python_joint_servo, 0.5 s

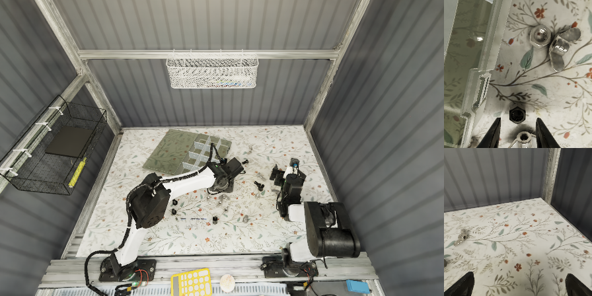R joints -3 84 16 53 11 5, 371 -353 110, 94 -24 -26, -25 -97 -4, 94. L joints -53 126 99 -48 -14 -45, 325 -58 41, 35 -6 -93, -12 -99 2, 37. Camera -124 -50 874, 63 -1 -77, -2 -100 -1
right.servo_j([-0.060, 1.465, 0.285, 0.923, 0.194, 0.083])
right.gripper.move(0.094)
left.servo_j([-0.925, 2.201, 1.734, -0.831, -0.253, -0.780])
left.gripper.move(0.037)

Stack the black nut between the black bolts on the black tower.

left.servo_j([-0.927, 2.234, 1.700, -0.784, -0.254, -0.791])
left.gripper.move(0.038)
